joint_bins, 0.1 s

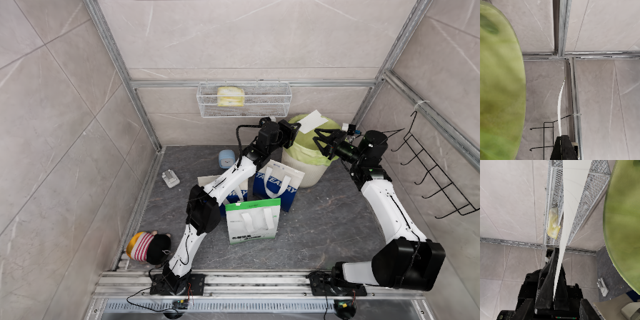R joints -5 79 71 5 -46 78, 424 -223 392, 75 66 -5, 7 -15 -99, 40. L joints -42 129 128 2 7 -91, 485 -162 388, 65 -76 3, -1 3 100, 0. Camera -122 62 887, 65 1 -76, 0 -100 -1

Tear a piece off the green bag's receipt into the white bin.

118 140 148 111 111 90 114 130 128 128 128 133 128 0
